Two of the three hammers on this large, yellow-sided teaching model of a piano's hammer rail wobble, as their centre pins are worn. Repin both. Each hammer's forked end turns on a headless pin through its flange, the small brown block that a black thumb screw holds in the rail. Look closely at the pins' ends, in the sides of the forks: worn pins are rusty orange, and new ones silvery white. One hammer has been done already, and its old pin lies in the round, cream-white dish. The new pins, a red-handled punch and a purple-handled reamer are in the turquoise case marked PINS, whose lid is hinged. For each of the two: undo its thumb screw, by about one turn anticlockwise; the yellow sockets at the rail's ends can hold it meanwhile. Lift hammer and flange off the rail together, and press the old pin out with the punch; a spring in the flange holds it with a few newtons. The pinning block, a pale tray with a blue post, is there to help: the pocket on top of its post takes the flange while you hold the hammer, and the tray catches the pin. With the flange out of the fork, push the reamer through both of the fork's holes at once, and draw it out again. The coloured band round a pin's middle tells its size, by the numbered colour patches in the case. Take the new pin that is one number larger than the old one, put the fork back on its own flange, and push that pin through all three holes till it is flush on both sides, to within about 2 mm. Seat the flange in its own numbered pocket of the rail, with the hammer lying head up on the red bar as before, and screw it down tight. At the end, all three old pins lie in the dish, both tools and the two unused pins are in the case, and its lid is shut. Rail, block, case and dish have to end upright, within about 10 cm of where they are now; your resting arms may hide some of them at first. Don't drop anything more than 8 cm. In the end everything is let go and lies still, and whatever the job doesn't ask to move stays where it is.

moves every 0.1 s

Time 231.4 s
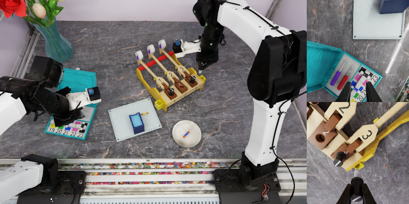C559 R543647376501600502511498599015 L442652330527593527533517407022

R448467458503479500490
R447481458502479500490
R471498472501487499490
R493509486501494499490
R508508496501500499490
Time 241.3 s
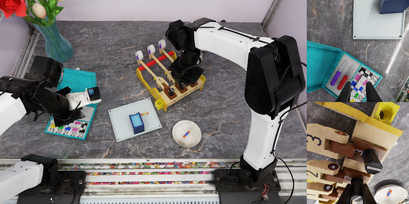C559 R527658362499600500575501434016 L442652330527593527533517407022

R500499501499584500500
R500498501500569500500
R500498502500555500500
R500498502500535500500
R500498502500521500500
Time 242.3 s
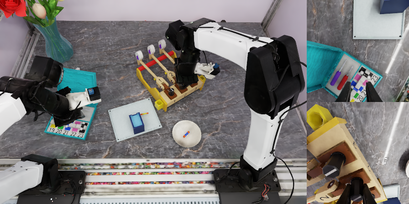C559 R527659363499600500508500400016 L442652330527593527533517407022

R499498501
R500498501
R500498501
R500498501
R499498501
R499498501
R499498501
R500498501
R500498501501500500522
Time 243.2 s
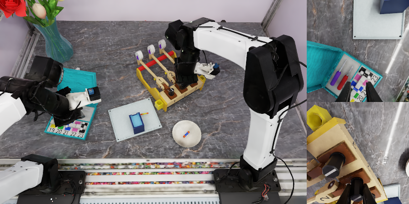C559 R527659363499600499507499400020 L442652330527593527533517407022

R500498501501500500522
R500498501501500500514
R500498501
R500498501
R500498501
R501499501501485500500
R502499501501470500500
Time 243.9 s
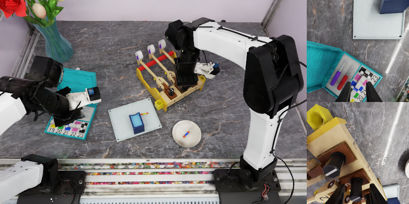C559 R527659363499600499512500401038 L442652330527593527533517407022

R501499501501449500500
R500499500501434500500
R499499500501425500500
R499499500500420500500
R499499500500418500500
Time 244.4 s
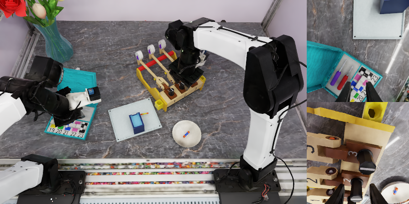C559 R528659363500600499578500438038 L442652330527593527533517407022

R499499500500417500500
R498499500501417500500
R498499500501417500500
R499499500500417500500
R500499499500417499500
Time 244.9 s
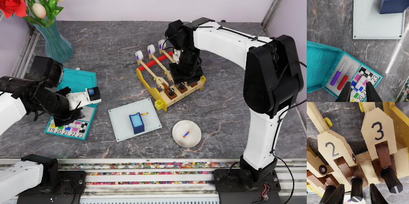C559 R528659363500600500595500530038 L442652330527593527533517407022

R499499499500417500500
R499499499500417500500
R499499498500418500500
R499499498500419500500
R499499498500433500500
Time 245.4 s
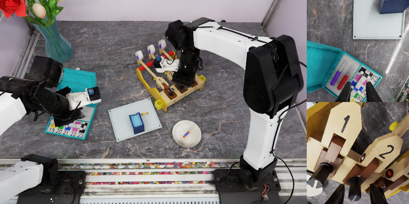C559 R528659363502600500531499595038 L442652330527593527533517407022

R498499498500447501500
R498499497500466501500
R498499497500480502500
R498499497500489502495
R498499497499494502495
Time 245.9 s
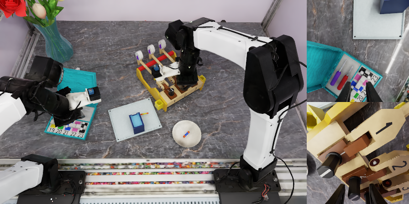C559 R528659363502600501496499600035 L442652330527593527533517407022

R498499496499496502495
R498499496499497502495
R498499496499498502495
R498499496499499502495
R498499496499500502495
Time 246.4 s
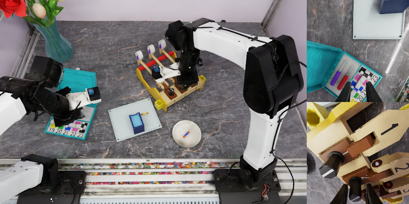C559 R528659363502600500493500600026 L442652330527593527533517407022

R498498498500501502495
R498497499500501501495
R498497500501501501495
R499497500501501501495
R499497500501500501495
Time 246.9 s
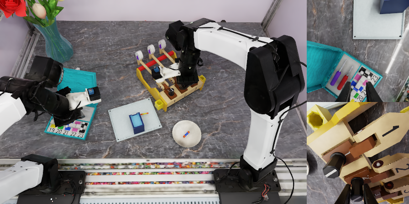C559 R528659362501600500493500600018 L442652330527593527533517407022

R500499500500500500495
R500501500500500500495
R500502500499500499495
R500502500499500499495
R500502500499500499495
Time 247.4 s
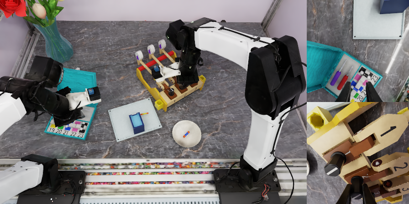C559 R528658362500600501493499600016 L442652330527593527533517407022

R500502500500500500508
hold
hold
hold
R500501500499515500500
R500501500499530500500
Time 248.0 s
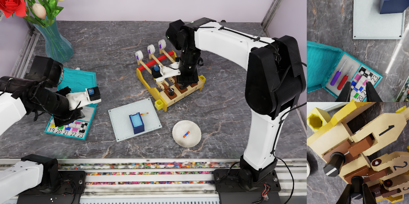C559 R528658362500600501499499600016 L442652330527593527533517407022

R500502500499551500500
R500502501499566500500
R500502501500575500500
R500502501500579500500
R501502502499581500500
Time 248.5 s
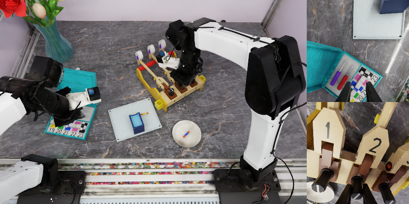C559 R528658362500600500568500573017 L442652330527593527533517407022

R501502502499583500500
R501502502499584500508
R501503502499585500500
R502503502499584500500
R502503502499585500500
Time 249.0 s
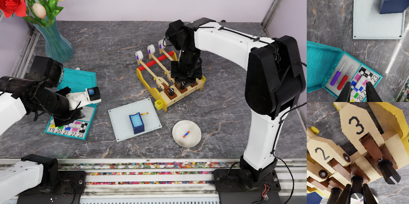C559 R527658362499600500599501485017 L442652330527593527533517407022

R502503502499585500500
R503503502499585499500
R503504503499583499500
R504504503499582499500
R504504503499568499500
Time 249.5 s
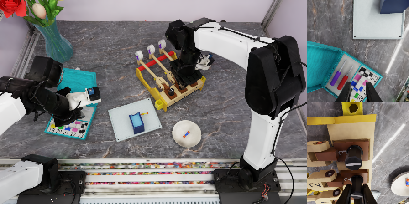C559 R527658362498600500544501410017 L442652330527593527533517407022

R504504503499554499500
R504504502500534498500
R504504502500521498500
R504504502500512498500
R505504502500508498500
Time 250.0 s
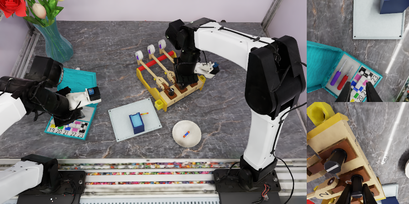C559 R526658362497600501512501401017 L442652330527593527533517407022

R505504502500505498500
R505504502500504498500
R504504501500503498500
R504504501
R504504501
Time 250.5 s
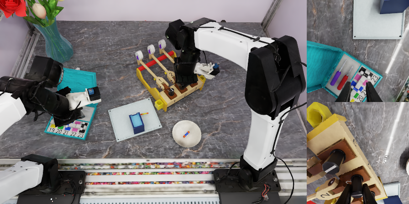C559 R526658362497600501507501400017 L442652330527593527533517407022

R504504500
R504503500
R504503500
R504503500
R504503500
R504503500
R504503500
R503503500
R503503500499499498517
R503503500499499498517
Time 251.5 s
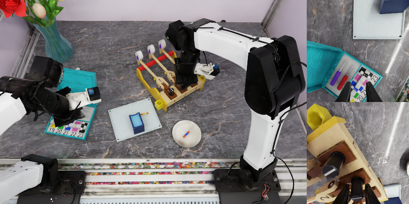C559 R527659363499600500507500400028 L442652330527593527533517407022

R501501501500499499510
R498495500
R496493500
R496493500
R498485497499499501500
R500477493498498501500
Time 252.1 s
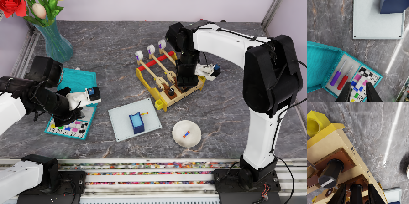C559 R529660362502600499506499400033 L442652330527593527533517407022

R497470494498492502488
R492467495499485503488
R486470494500471505492
R482475491500460507500
R478480486500452507500
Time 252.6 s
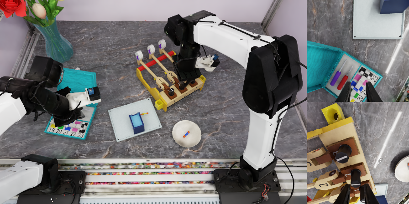C559 R527654361501600497532497405021 L442652330527593527533517407022

R476480486501447508500
R474478487502446509500
R474478489503445510500
R474479489503445510500
R474480489504444510500
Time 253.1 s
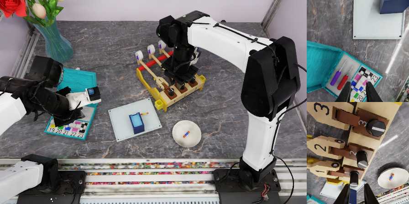C559 R520651357497600496582500443021 L442652330527593527533517407022

R474481489504444511500
R473482489505444511500
R473483489505444512500
R472483489506444512500
R471483490507444513500
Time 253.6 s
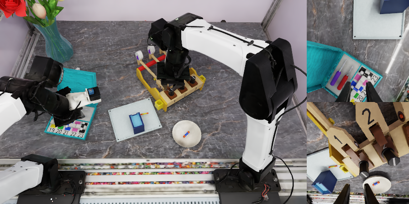C559 R514651353494600494600506505021 L442652330527593527533517407022

R471483490508444513500
R470485491508444514500
R469487491509444514500
R469490491509444515500
R469492490510444515500
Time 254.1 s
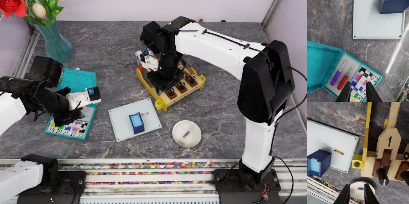C559 R507650349490599494575512565021 L442652330527593527533517407022

R469497489510444515500
R469500489510444514500
R468502489510444515500
R467504490511445515500
R469510489510447515500
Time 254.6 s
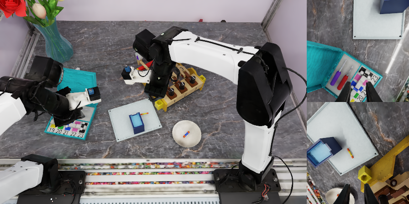C559 R500655346484599495519508598021 L442652330527593527533517407022

R469513488510448514500
R472514490508457513500
R474514491507465512500
R477517493504474510500
R480521493502479509500
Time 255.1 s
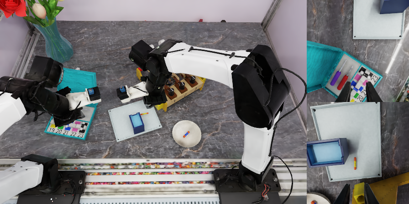C559 R495661344480598496475499597021 L442652330527593527533517407022

R485522492500486507500
R490525489497491504500
R490518490496494503500
R488510492496495504500
R487504493497496505500
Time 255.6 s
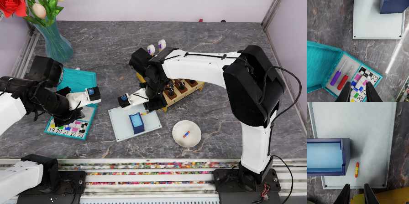C559 R495668343480598495467498594021 L442652330527593527533517407022

R488502493497497505500
R488502493497497505500
R489502492496498505500
R491502493497498504500
R494502495497499502500
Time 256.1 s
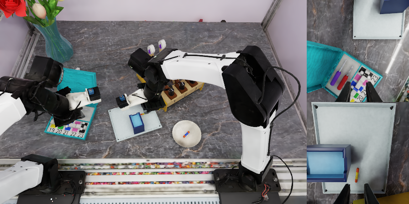C559 R493668341477597493465498594021 L442652330527593527533517407022

R498502497
R500501499
R500500500
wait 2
R500502503501500500500
R500504504
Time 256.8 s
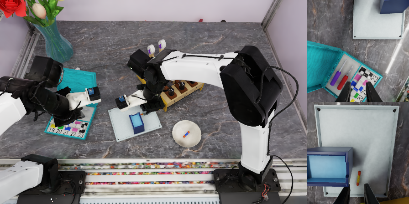C559 R492668341476597491465500594021 L442652330527593527533517407022

R500508505
R501512505
R502512504
R503512503
R503510503
